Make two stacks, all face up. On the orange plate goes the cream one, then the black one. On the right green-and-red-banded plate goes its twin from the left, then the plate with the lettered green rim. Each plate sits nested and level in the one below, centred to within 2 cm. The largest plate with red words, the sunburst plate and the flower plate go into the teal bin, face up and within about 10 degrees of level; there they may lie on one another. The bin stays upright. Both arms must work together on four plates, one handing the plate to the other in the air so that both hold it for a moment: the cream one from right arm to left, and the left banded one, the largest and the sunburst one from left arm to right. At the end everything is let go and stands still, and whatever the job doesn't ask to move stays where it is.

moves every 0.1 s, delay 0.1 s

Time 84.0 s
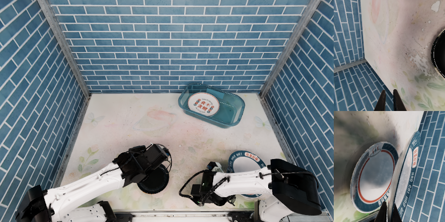C550 R578697315565557551548418531005 L472677340481564574517577438011

R518492495499502490495
R520488495499500488495
R521487496498500486495
R522486496498499486495
R521486497498499486495
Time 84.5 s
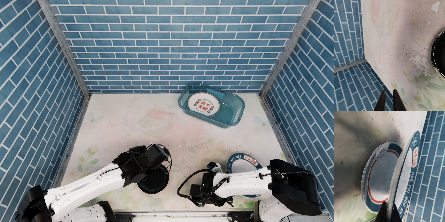C550 R577699314563560550554421527005 L472677340481564574517577438011

R519486497498499487495
R515486498498499489495
R511488499499499490495
R509490500499499492495
R506492500499499494495
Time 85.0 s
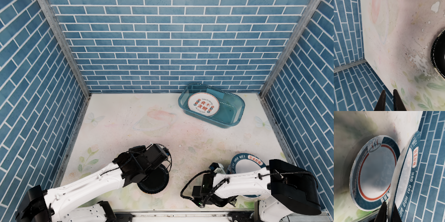C550 R581698313568555549548417529005 L472677340481564574517577438011

R503495500500499497495
R502497500
hold
hold
hold
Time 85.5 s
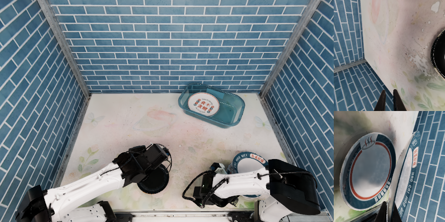C550 R582696313570552549543415529005 L472677340481564574517577438011

hold
R498510500 L500500500500500500540
R497518499499499501495 L500500500500500500540
R497531498 L500500500500500500540
R495541498498499502495 L500500500500500500530
R494540499499500503495 L500500500500500500521
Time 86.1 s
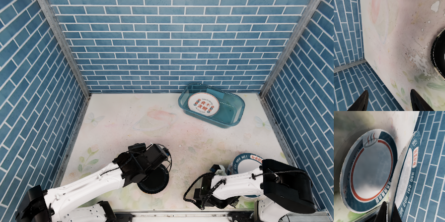C550 R583698313571551549541414530005 L472677340481564574517577438059

R492536499499500505495 L500500500500500500506
R490526501500500506495
R490519501500500505495
R492513501500500504495
R494510500500500503495
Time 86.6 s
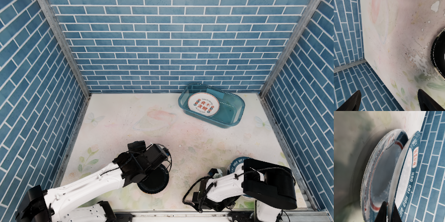C550 R583708313571550549540414531005 L472677340481564574517577438079

R494508500500500503495
R495507500500500503495
R495507500
R496506500
R497504500
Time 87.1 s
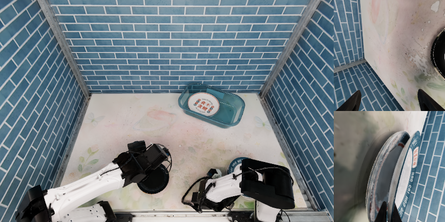C550 R582710313570551550541414530005 L472677340481564574517577438079

R498502499
hold
hold
hold
hold
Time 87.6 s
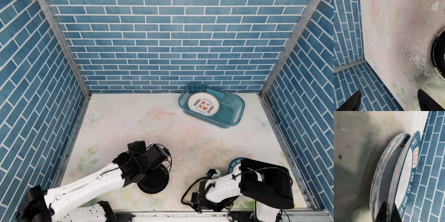C550 R581711313569552550542415530005 L472677340481564574517577438079

R500501499499501501514
R499502499499501501505
R495499493498503501500
R491497488498504502495
R486491483498504501500
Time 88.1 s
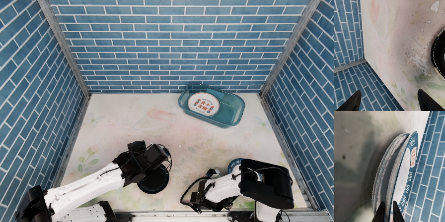C550 R580711313569553550544415531010 L472677340481564574517577438079

R486487480498505500500
R486483479498505498500
R487482478498505497500
R486470478496502499500
R485458478495498502500
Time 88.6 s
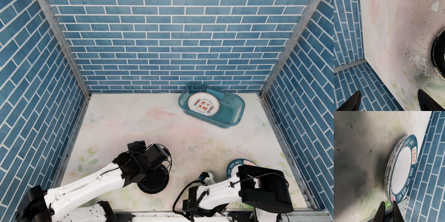C550 R570706307567556549546417532010 L472677340481564574517577438079

R484449484489485508500
R485445490485474514500
R485459493481463516500
R483476495481456517500
R486486496484458511500
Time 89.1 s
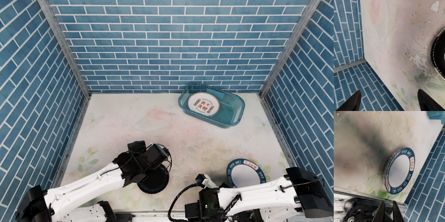C550 R562689301540574554549433556010 L472677340481564574517577438079

R489489497487462508500
R496491499492471501500
R504493500495479496500
R504499500497487495500
R502501500498492497500
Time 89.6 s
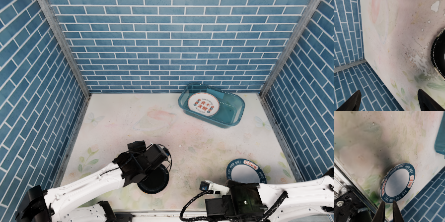C550 R563683301516583554526444579010 L472677340481564574517577438079

R499502500499495500500
R497502500499497502500
R497502500499499503500
R496502500499499504500
R496501500499500504500
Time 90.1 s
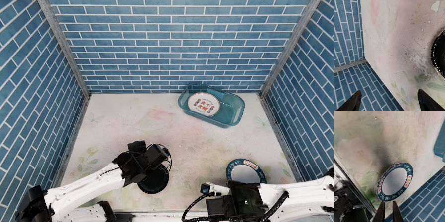C550 R564683301517583554519444580010 L472677340481564574517577438079

R495501500500500504500
R495501500
R496501500
R498501500
hold
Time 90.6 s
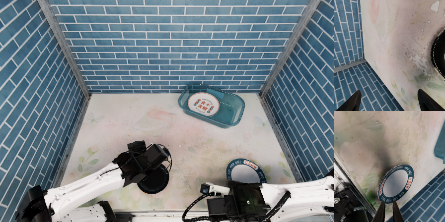C550 R563683301514583554520445581010 L472677340481564574517577438079

hold
hold
hold
R500500500500500500540
R500500500500500500540
